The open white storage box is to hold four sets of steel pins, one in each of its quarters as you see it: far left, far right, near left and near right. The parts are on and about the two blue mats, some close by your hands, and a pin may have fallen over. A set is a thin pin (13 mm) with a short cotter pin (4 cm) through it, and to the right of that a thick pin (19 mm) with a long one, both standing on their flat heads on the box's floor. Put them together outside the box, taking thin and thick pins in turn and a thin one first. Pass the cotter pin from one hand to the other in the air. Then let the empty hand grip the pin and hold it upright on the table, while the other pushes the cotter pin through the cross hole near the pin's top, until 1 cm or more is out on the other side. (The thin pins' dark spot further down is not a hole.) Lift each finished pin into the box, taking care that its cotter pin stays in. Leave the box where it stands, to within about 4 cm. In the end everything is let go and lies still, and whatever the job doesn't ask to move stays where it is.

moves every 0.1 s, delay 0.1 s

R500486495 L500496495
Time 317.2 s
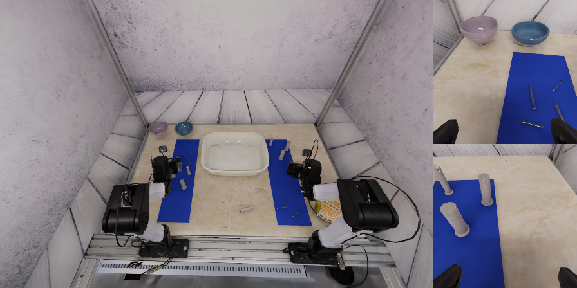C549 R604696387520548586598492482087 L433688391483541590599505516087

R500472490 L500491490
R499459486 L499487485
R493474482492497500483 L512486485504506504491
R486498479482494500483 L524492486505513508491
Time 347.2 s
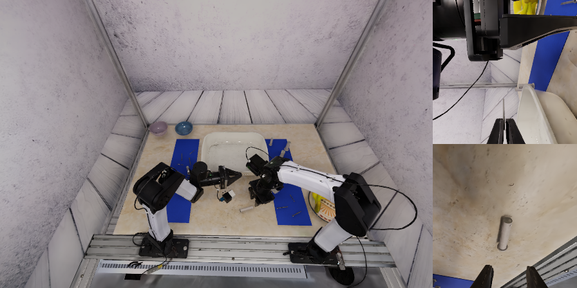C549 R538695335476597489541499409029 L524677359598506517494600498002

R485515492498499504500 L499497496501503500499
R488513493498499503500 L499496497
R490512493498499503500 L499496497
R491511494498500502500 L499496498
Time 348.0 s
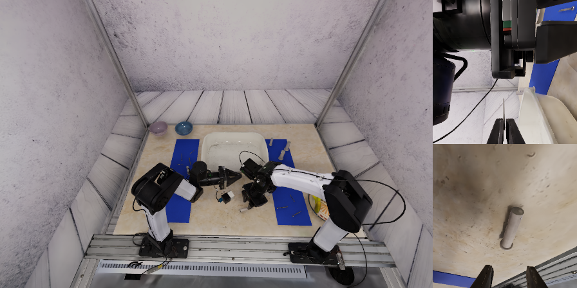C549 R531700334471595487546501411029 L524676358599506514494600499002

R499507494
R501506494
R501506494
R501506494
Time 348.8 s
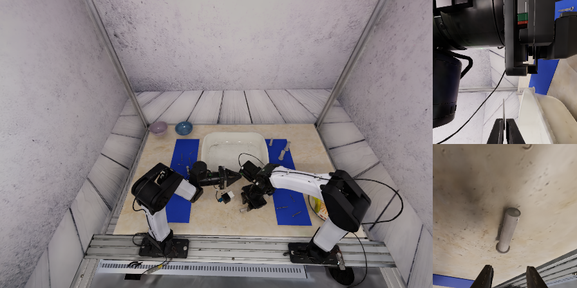C549 R530702332471595486545500411029 L524677358599506514494600499002

hold
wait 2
R508508504499498500500 L491502502
R514515507499497500500 L483503504
R514514507499496500500 L484503503
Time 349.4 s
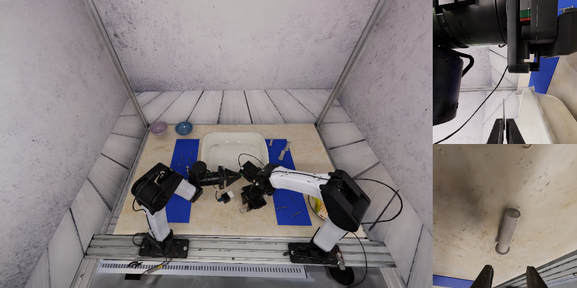C549 R531703332471594485545499411029 L522677359599506515494600498002

R509514507501497500500 L484501501
R501511505502497501500 L486499498503503499499
R500511504502497501500 L485499499503503499499
R500508503502498501500 L490498498503503499499
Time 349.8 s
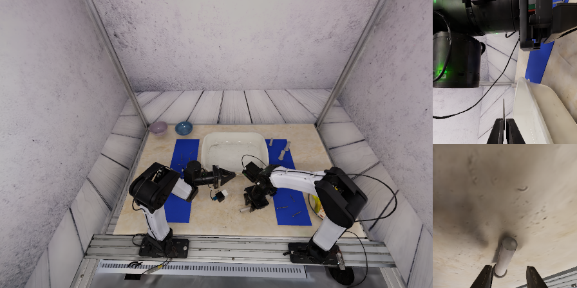C549 R534708333472595483545497411029 L516679361598507516493600496002

R499505503502498501500 L493498497503503499499
R499504504502498502500 L494498496502503499499
R500504503 L493499497
R500505502 L492499498
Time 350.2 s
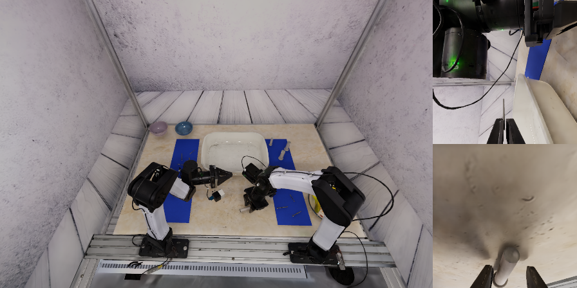C549 R534710333472594483546498411029 L514679361599507516493600497002

R500504502 L492499498
R500504503 L492499498
R500503503 L495499498
R501502502501499500492 L498499497
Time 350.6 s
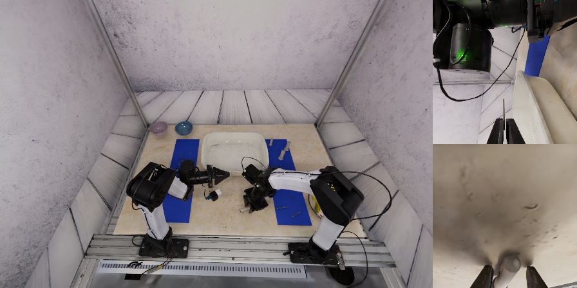C549 R534712333471594484546499411029 L510679362599507516494600497002

R501500502501499500492 L500499496
R501500502501499500484 L501499497
R501500502501499500486 L501499497
R502500501500499500488 L501499498
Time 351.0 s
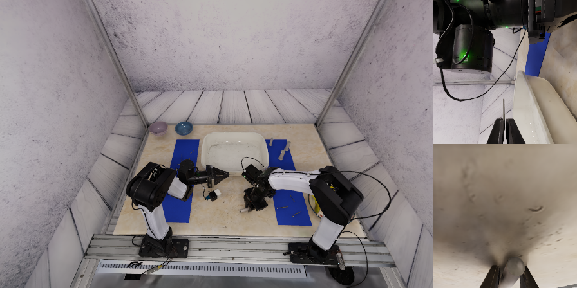C549 R533712334471594484546499411015 L510679361599506515494600498002

R502500501500499500490 L501500498
R502500501500499500495
R501500500500499499495
R501500500500499499495
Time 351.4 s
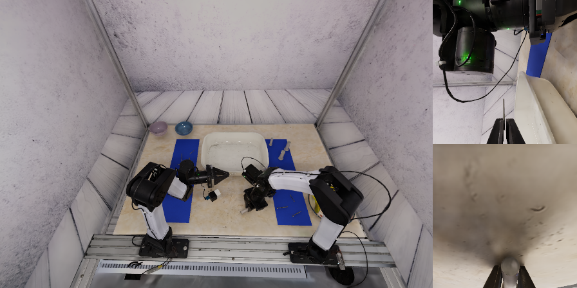C549 R533712334471594484547499412013 L510678361599506514495600499002

hold
L500502500
L500502500
L500502500
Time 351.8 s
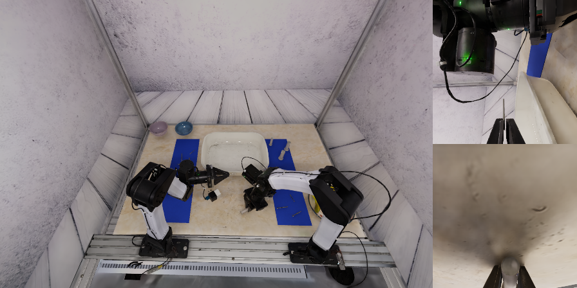C549 R533712334471594484548500412013 L510678361599505514495600500002

L500502500
hold
hold
hold
hold
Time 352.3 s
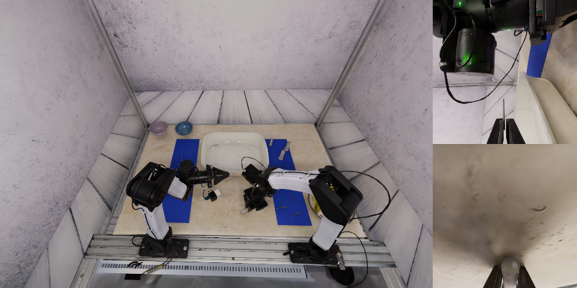C549 R533712334471594483548499412013 L510679361599505514495600499002

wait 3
R501491500
R500482500
R507479509507496498490
R513478521516492498490
R520479529522488496490
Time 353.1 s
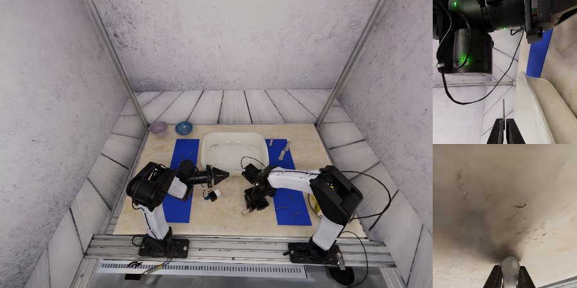C549 R535711333475595481548495413012 L510679361599506514494600499002

R523479533525486495490
R525481534526484494490
R526482534526483493490
R527483534527483493490
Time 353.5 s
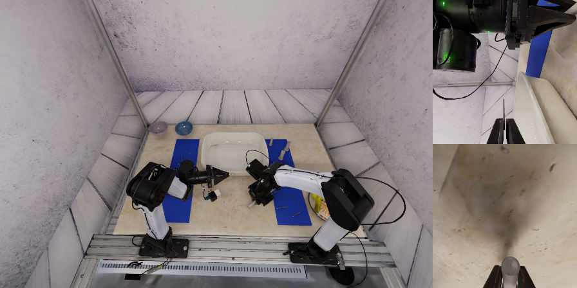C549 R542706341483598498560509421012 L510679361599506514494600499002

R527484535527483493490
R525483537528483493490
R524482539530483493490
R522481541531482493490
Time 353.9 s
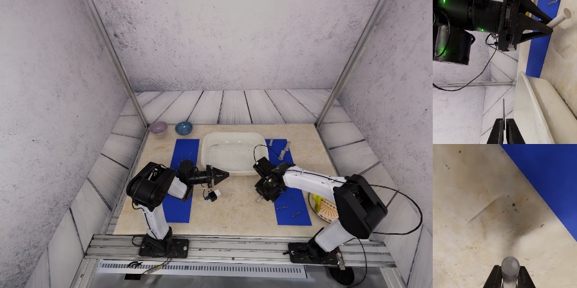C549 R552704348490598515573517434013 L510679361599506514494600499002

R521480541531482494490
R520478544532483494490
R519477544532483494490
R517476544533482494490
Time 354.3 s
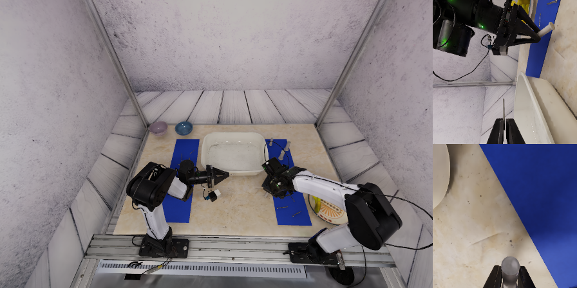C549 R561702354494594533584522451013 L510679361599506514494600499002

R515475544534482494490
R514473544534482494490
R513471545535482494490
R511469545536482494490
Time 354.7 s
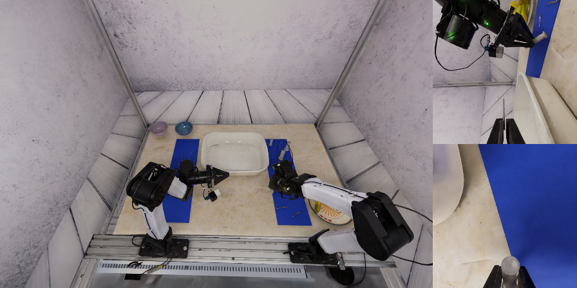C549 R569702361494587549593523470013 L510679361599506514494600499002

R510469544537482494490
R506467542537481495490
R504465542538480496490
R501463540539480496490
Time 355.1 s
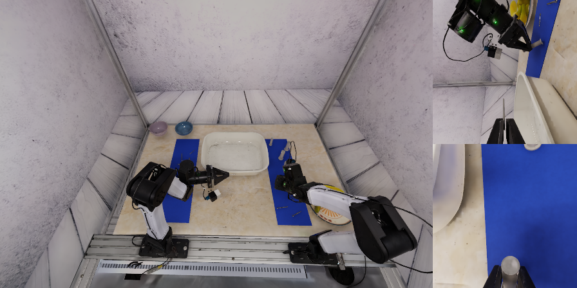C549 R576703367493576564598519488013 L510679361599506514494600499002

R500464539540479496490
R497467535540479495490
R497468532540479494490
R497472525539480492490
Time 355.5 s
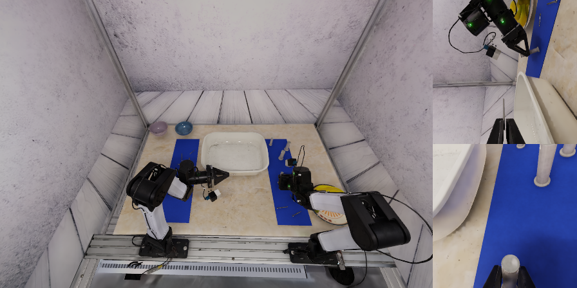C549 R578702374483559579598515510013 L510679361599506514494600499002

R498475520538481491490
R498480514530487493490
R500500500500500500490
R500500500500500500490
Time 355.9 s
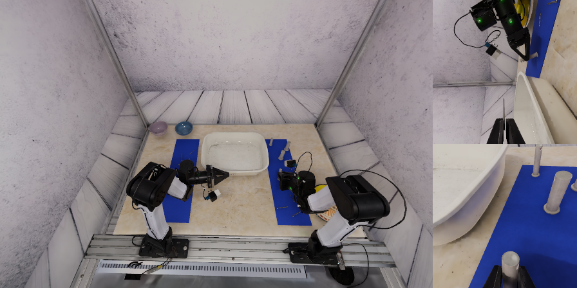C549 R577702378473542586596508526013 L510679361599506514494600499002

R501500497496502501490
R501501497
R501500498
R501500498
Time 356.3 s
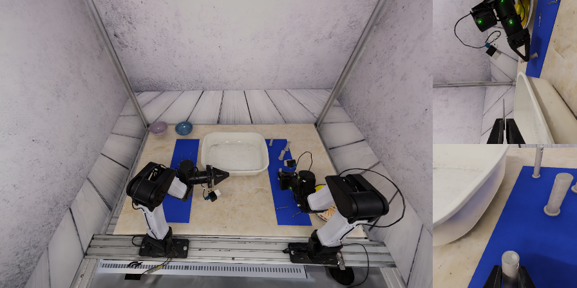C549 R578702378473544586596508526013 L510679361599506514494600499002

R501493498
R501485498
R501481497501507499490
R500476499504512497490
R499475503509517495490
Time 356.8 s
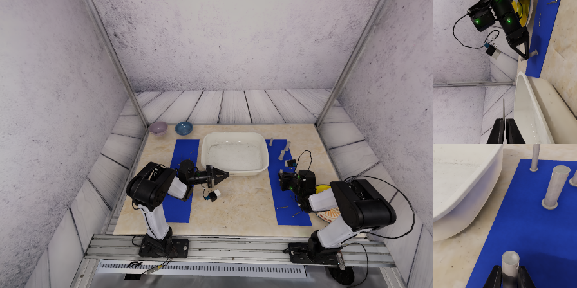C549 R578702376476549584597508523013 L510679361599506514494600499002

R503474506512520495490
R507475508514523496490
R510474509516525497490
R510474509518526498490
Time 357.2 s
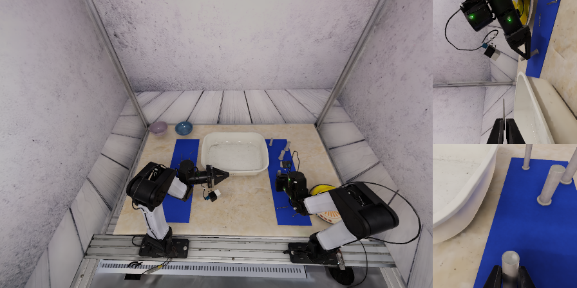C549 R576702375492550586599498510013 L510679361599506514494600499002

R510472510520526499490
R510471510522526500490
R510472510523527501490
R510473510524527502490
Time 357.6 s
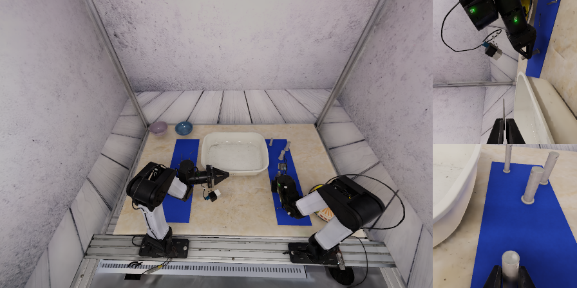C549 R576702374513543589599489492013 L510679361599506514494600499002

R510474509524527503490
R509476507524526504490
R508478505524526505490
R507481504525525506490
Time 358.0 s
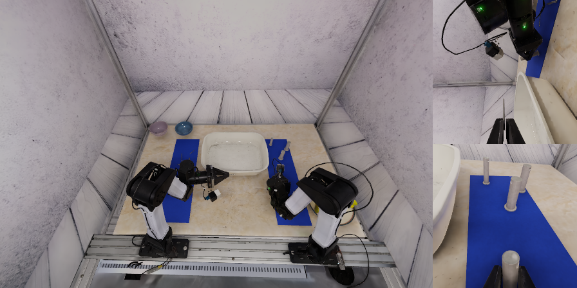C549 R577702375533530589594485470013 L510679361599506514494600499002

R507483502525524507490
R507486501521518507490
R506488500516512508490
R504491501513507508490
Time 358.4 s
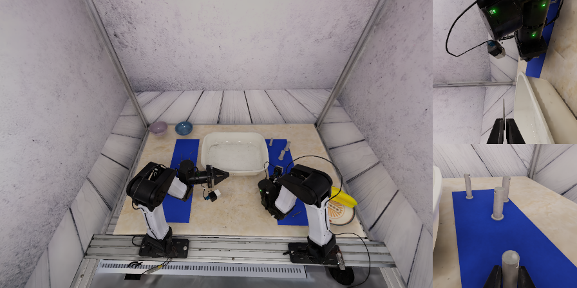C549 R577702376550517585587489452013 L510679361599506514494600499002

R503493501510505507490
R502494501509503506490
R502496501508502506490
R501497501507502505490
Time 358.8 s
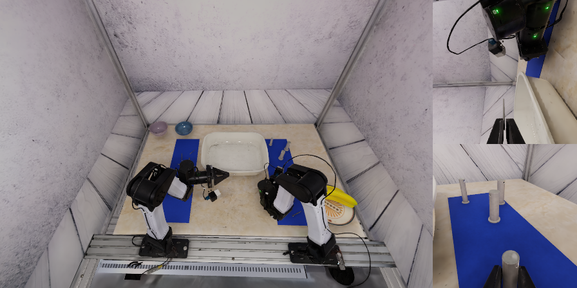C549 R578702376552514584585493448013 L510679361599506514494600499002

R501499501506501505490
R501500502505501504490
R501501502504500504490
R500501502503500503490
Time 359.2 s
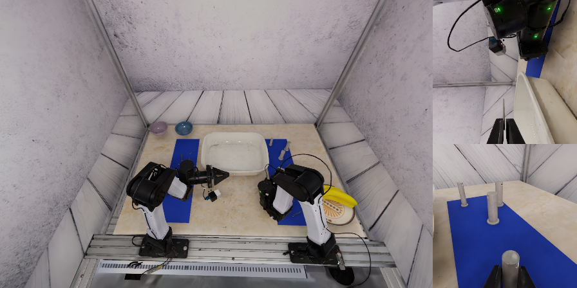C549 R578702376554512584584496447013 L510679361599506514494600499002

R500501502502499503490
R500501502502499503490
R500501502502499503490
R500501502502499503490
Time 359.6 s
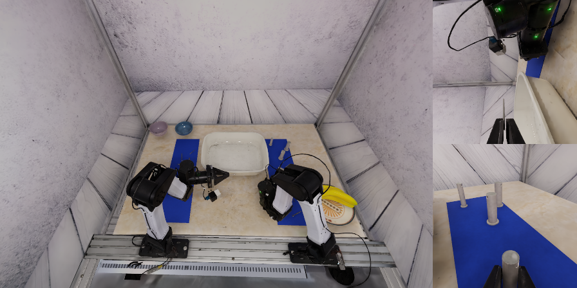C549 R578702376554512583584497446013 L510679361599506514494600499002

R500501502502499502490
hold
hold
hold
